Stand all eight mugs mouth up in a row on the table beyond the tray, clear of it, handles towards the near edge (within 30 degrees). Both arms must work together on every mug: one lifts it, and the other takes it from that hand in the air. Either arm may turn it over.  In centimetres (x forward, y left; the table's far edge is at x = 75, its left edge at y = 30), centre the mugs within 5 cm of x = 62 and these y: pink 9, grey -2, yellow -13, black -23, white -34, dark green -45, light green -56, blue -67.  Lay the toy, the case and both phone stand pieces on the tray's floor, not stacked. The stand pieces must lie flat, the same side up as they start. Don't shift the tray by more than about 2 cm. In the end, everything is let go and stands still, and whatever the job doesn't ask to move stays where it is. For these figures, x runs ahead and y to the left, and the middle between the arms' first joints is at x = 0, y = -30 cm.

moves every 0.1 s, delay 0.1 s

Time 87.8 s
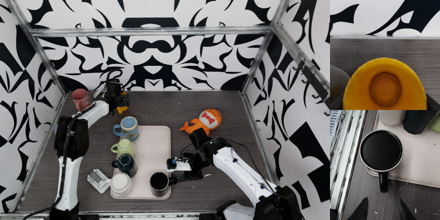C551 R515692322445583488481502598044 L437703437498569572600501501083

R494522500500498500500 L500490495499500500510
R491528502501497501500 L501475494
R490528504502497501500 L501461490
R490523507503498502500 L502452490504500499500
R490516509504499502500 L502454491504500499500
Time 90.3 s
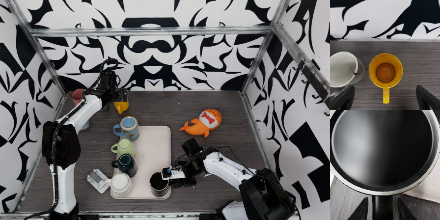C551 R511709321445582485476501597044 L437682428498570571600501501093

L500499503
hold
hold
hold
L500502500
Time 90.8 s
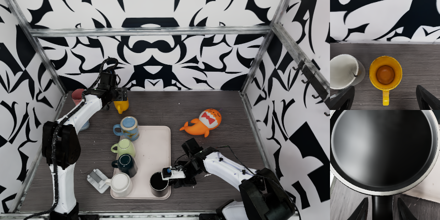C551 R511709321445582485476501597044 L437681429498569573600501502093

L500503500
L500503500
L500503500
L500503500
L500503499
R500500500500499500460 L501501497499500497500
R500500500500499500460 L502500495499499494500
R500500501500499500478 L504497491500498490500
R500500500500499500486 L506495487501497486500
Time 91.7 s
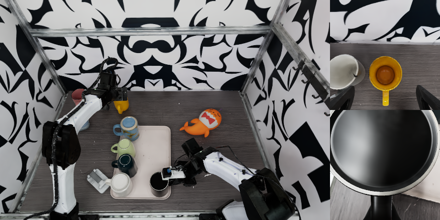C551 R511709321445582485476501597015 L438681429499569573600499503093

R500489502500500500486 L507493483501497483500
R500479503500500500485 L508491484502496481500
R499466504 L509490485502496480500
R498457504 L509493485501497479500
R496451504500501505490 L509494485501497479500
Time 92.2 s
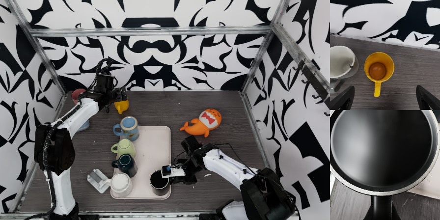C551 R512704323449585485476503597015 L440677423507566575598480508093

R495449503499502507490 L509494484501497479500
R492454506496508510490 L509494484501497480500
R490458510494514514490 L508493484502497480500
R486463513491518518490 L508492485502498480500
R482462515490520522490 L508492484503498480500
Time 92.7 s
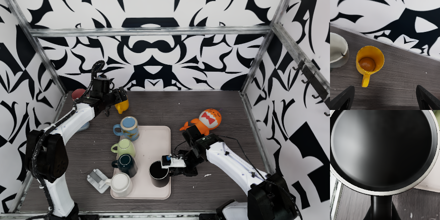C551 R512694327446583488487506599015 L442674417517561577591459512093

R478460519491521525490 L509492485503499479500
R475457523493521527490 L509492484503499479500
R474455526493521528490 L509491485503500479500
R475455526493520528490 L509491485503501479500
R476456526493519528490 L508490484502501480500
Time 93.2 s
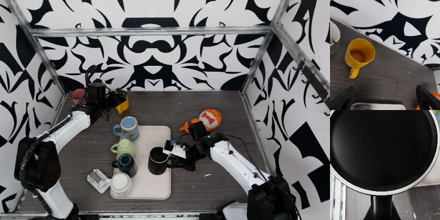C551 R509688335432573497515519597015 L445671411528553580579440512093

R477456526493519528490 L508491484502502480500
R477456527493518529490 L507491484502503480500
R478455527493517529490 L506492484502503480500
R479453528494516529490 L505492484502504480500
R480451529495516529490 L506491484502504480500
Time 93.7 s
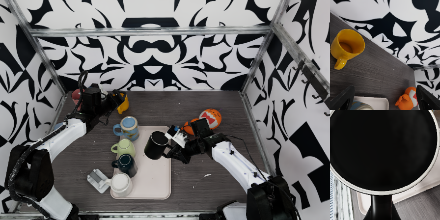C551 R504683344420560508538539584015 L448667406539543582565424509093

R480451530495515529490 L506490483503505480500
R481450531496515528490 L507490483503505480500
R481449532496514528490 L506490482504505480500
R481449533497514528490 L506490483504505480500
R481451532497513528490 L507490482504506481500
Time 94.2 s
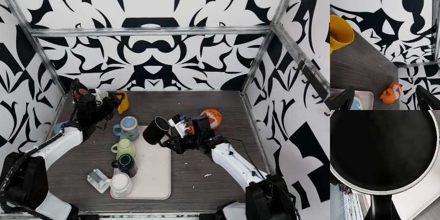C551 R500676354413545521548562563015 L450664400549530582547412505093

R481450532497512527490 L507488482505506481500
R480449533498512527490 L508488481505506481500
R478447533500512527490 L509489481506506481500
R476446533501513527490 L511489480506506481500
R477444534502514527490 L513490479507506481500
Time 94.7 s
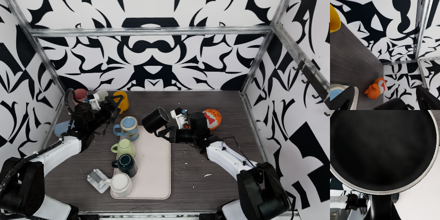C551 R494674364410533530542583535015 L452661394556514581527404499093

R476442535503514527490 L516489478507505481500
R476440535504513527490 L519487478508506482500
R482438529509510524490 L515488483507504487500
R483432527513509523490 L511490487506503488500
R489429521518506520490 L505496492504501492500
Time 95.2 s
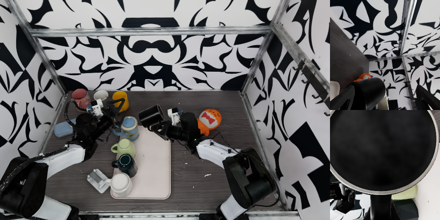C551 R486676371412527538533594509015 L458657388561497579508401490093

R492430517521504517490 L502502494502501495500
R491432516520504517490 L504507494500501495500
R489435517519505517490 L507510493500501495500
R486436518518505518490 L509513492500501495500
R488437516519504517490 L507514494499501496500
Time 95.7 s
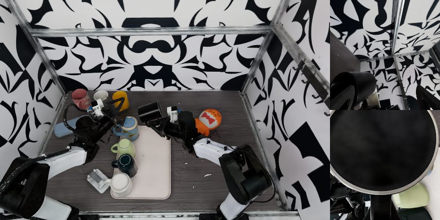C551 R483674375412522542526597503015 L461653385562488578501401484093

R491435515520504517490 L505515495499501496500
R492433514520504517490 L505514496499500496500
R491431514521504517490 L507515495499501496500
R490431513521504517490 L508516495498501497500
R492433512521503516490 L506515496498501498500
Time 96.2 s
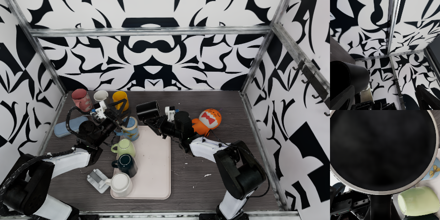C551 R480673378413519545520598497015 L463653384561483577495402482093

R495434510522503515490 L503515497
R497435509522502513490 L501516498
R497435507523502513490 L501518499496500500500
R497436507524501512490 L501519499496500501500
R498436506524501512490 L501519499496501501500
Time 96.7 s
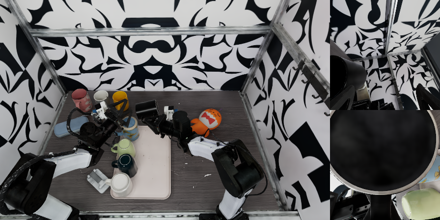C551 R479673379413518546518598495015 L464652383560480577493402480093

R498437506524501512490 L501520499496501501500
R498440505523501511490 L501517500496501501500
R499447503520501510490 L501510500
R500457501517501508490 L501502499
R501465499514500507490
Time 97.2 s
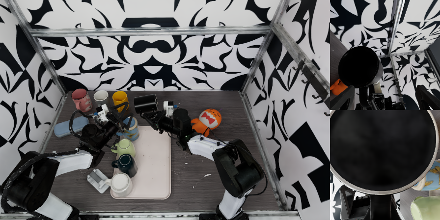C551 R478665381413509548513599505015 L464657383561484578494401484093

R501471498512500506490
R502475498510500505490
R502480498507500504490
R501488498504500502490
R500497499
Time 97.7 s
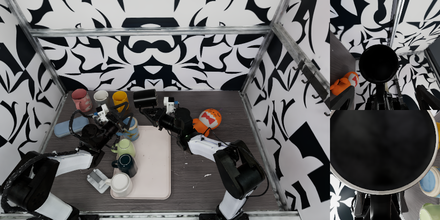C551 R478656380413499548507598516015 L464657383561484578494401484093

R500504501
R500507501
R500507501
R500507501
R500506501
R500507501
R500506501
R500506501
R500506501
R500506501
R500505501
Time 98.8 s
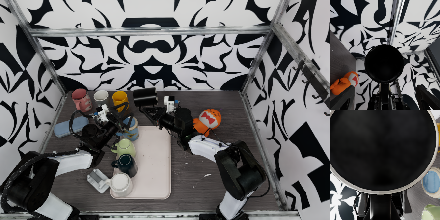C551 R478656380413499548507598516015 L464657383561484578494401484093

R500504501
R500503501
R500503500
R499502500
R499502500
R500502500 L509502502
L519504505
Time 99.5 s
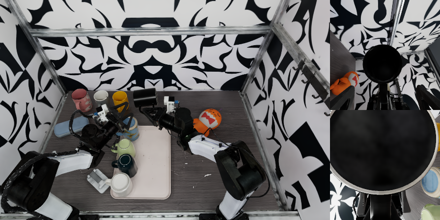C551 R478656380413499548508598516015 L464657383561484578494401484093

L529504512
L531499519
R500502500 L520490519504497499500
L512486521505496499500
L506486522504496499500
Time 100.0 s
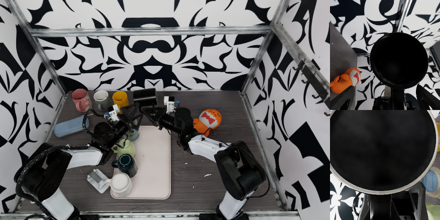C551 R478656380413499548508598516015 L475661386564487576494401487093

L506487523504496499500
L505490520503497500500
L503492517502497501500
L501493516
L499494516
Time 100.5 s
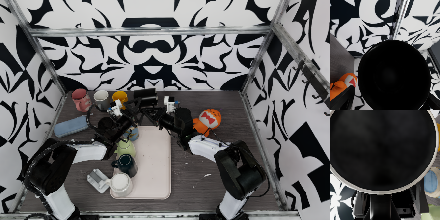C551 R479657381413499549508599515015 L477658392563483576493401484093

L499496517
L500497517
L498498516
L498498512
L498498509
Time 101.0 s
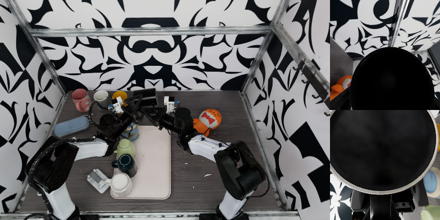C551 R479657381413500549508599515015 L478657395562483577493402484093

L499498508
L498498508
L499498508
L499499507
L499500504
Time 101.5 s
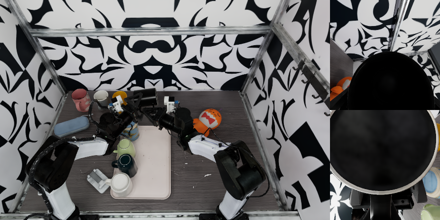C551 R479657381413500549508599515015 L478657396562483577494402484093

L499501502
hold
hold
L500499501500500499469
L500498502500500499469
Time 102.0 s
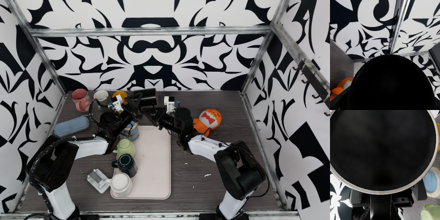C551 R479657381413500549508599514015 L478656397561483577494402483081

R500498500 L499501501499500500482
R500498500 L499500501499500500482
R499498500 L499500501499500500481
R499498499
R499498500
R499498500
R499498499
R499498499
R499498499
R499498499
R499498499
R499498499
R499498499
R500498499502499500540
R500498499502499500540
R500500500500500500540
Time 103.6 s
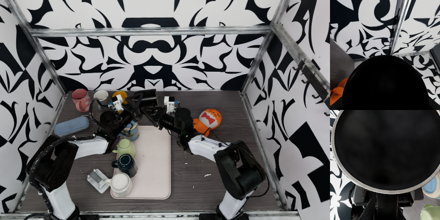C551 R478655380412497548507598519053 L478660398562488578496401488082

R500507502496501499524 L500488498505500497490
R501508502495501499518 L500487497506500497490
R501511503493501498507 L501485496507500497490
R501513503493501498500 L501483496507500497490
R501513503493501498500 L501483496507500497490
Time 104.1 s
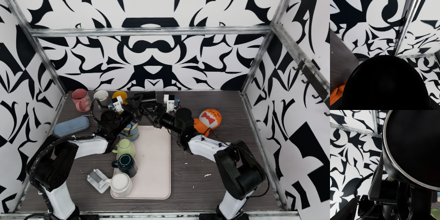C551 R478654380412494548506597522076 L477661398562490578497401490082

R501512502493501498500 L501484496507500497490
R509511497494501498500 L491486502506501497490
R518508491496501499500 L480489509504500498490
R528507486497501499500 L481493515501500505490
R536507483497502498500 L484496520498499511490
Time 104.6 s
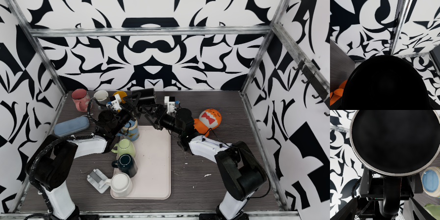C551 R481656379413499549508598516076 L472657400560485579496401484082

R535511489494505495500 L495496521496500518490
R531518493491507492500 L503496520494501523490
R527526498488509488500 L505500520494501526490
R527534501486511486500 L503505519493501528490
R528539503485513484500 L500510520494500529490
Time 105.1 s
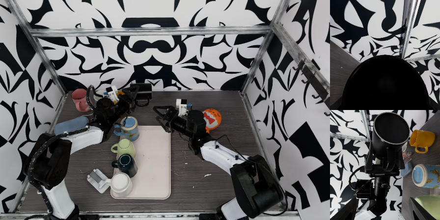C551 R493657376417508555515599508076 L471657410559502581520403488082

R529539504485514484500 L498516521494499530490
R529537504485515484500 L499522522493499530490
R530534505486515484500 L498530524492499531490
R530530506487515484500 L496533523491498531490
R531525507488515484500 L495532522492498531490
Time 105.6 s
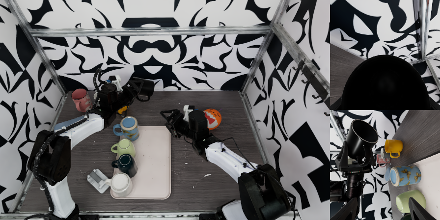C551 R502668378430532564531594486076 L472660419553522582551415490082

R531522506489514484500 L495528520493499531490
R531522505489514483500 L495524520494499531490
R531523504488514483500 L495523518494500531490
R531523504488514483500 L494523517494499531490
R532525503488514483500 L495525515493500531490
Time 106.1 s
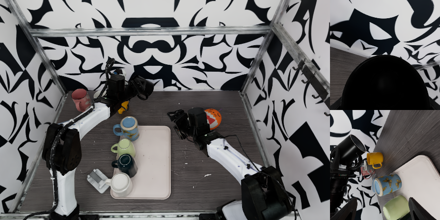C551 R511674380448552568542585468076 L469667431539541582577437494082

R533528503487514483500 L496527514493500531490
R533532503485514482500 L497528512493501531490
R533534503484513482500 L496529510492501531490
R534534502484514482500 L495530509492500531490
R534533501485514482500 L493530508493500531490
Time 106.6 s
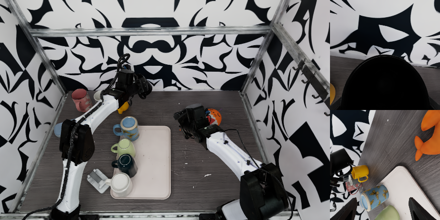C551 R520679382468568566549571450076 L469675440523553582594466495082

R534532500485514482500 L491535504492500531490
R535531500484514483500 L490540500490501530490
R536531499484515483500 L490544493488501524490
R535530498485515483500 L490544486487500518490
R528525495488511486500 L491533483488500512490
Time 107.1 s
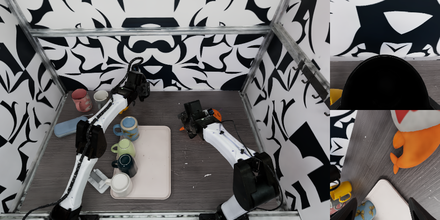C551 R529686384490581558552554434076 L468689444508561579600494495082

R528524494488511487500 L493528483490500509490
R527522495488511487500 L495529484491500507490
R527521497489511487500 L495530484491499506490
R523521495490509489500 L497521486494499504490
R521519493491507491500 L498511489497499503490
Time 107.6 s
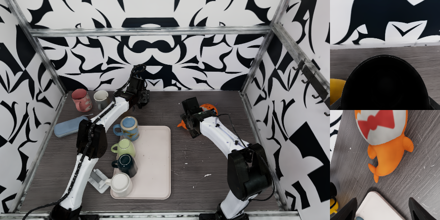C551 R534691385504586551550542425076 L466700441504568573600499495082

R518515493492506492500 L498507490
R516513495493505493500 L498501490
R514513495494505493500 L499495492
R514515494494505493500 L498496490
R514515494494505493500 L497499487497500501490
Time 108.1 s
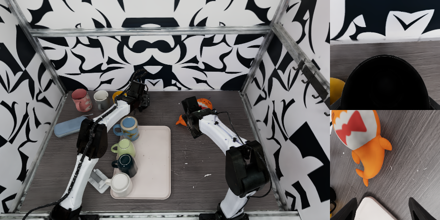C551 R536692385509587548549538422076 L466704441503567575600500495082

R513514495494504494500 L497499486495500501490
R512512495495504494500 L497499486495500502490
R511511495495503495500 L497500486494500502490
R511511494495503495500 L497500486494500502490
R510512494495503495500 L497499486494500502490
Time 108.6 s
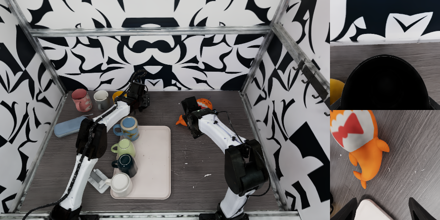C551 R537693384511588546549536420076 L466704441504566575600500495082

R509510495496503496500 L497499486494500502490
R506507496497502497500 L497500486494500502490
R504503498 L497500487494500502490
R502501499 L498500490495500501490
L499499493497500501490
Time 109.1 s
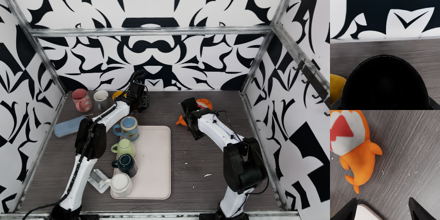C551 R540695383516589543548531418076 L465704439503568573600501495082

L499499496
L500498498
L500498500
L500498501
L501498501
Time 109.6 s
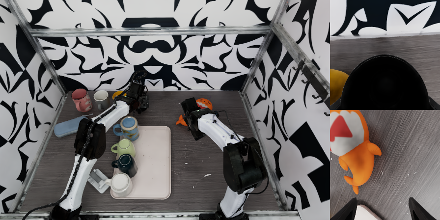C551 R540695383516589543548531418076 L465705437502570572600502495082

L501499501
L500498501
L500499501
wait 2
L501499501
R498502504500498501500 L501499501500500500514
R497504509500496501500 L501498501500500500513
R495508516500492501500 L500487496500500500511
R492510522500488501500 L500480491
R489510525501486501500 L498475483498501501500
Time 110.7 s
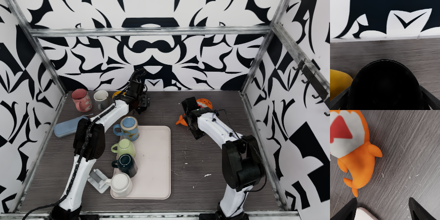C551 R540698386516590542551529419076 L465698438503567574600500495093

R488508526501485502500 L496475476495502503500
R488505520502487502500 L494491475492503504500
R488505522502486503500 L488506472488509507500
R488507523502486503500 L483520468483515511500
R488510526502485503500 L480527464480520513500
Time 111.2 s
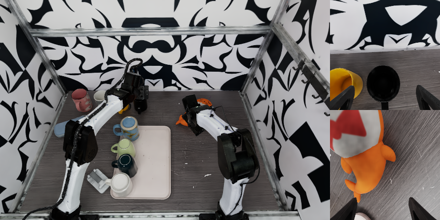C551 R539702394510590543561528426076 L465680431509565576599500489093

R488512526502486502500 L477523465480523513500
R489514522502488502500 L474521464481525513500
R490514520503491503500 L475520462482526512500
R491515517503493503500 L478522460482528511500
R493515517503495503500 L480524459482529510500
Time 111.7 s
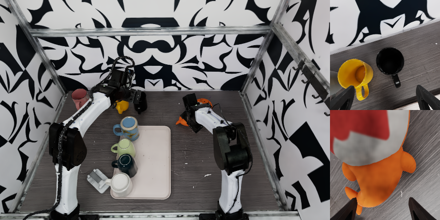C551 R538709401506590543567528431076 L457675421519574564593508464093

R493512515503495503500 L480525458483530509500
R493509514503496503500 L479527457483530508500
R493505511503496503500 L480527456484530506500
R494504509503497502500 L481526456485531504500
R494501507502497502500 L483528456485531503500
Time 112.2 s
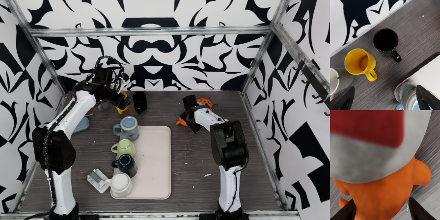C551 R537713404506590543568528432076 L448673410531580551577511437093

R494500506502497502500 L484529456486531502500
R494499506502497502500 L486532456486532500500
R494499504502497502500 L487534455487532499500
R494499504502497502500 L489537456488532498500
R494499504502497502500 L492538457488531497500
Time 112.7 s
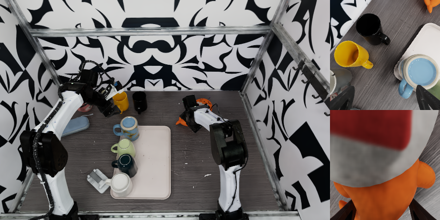C551 R537714404505590544568529433076 L440676399542583535552510415093

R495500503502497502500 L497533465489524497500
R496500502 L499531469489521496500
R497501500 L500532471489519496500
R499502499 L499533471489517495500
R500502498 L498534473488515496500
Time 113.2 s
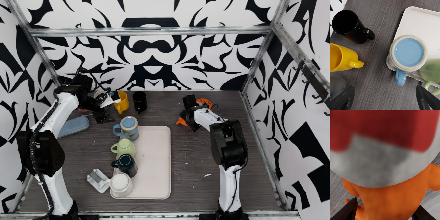C551 R536713406503589546569532435076 L438680393549583525530510405093

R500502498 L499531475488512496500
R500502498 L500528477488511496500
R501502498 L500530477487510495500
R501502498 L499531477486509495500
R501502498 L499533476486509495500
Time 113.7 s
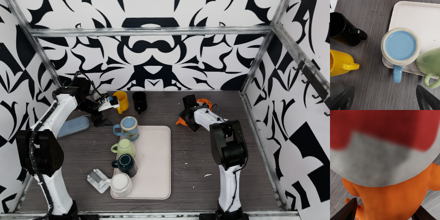C551 R536713406502589546569532435076 L437682390552583521519512403093

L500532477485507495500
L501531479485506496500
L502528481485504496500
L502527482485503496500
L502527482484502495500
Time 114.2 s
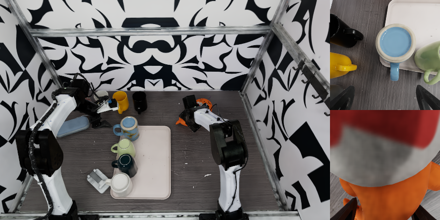C551 R536714405502589546569532435076 L437683389553583519514513402093

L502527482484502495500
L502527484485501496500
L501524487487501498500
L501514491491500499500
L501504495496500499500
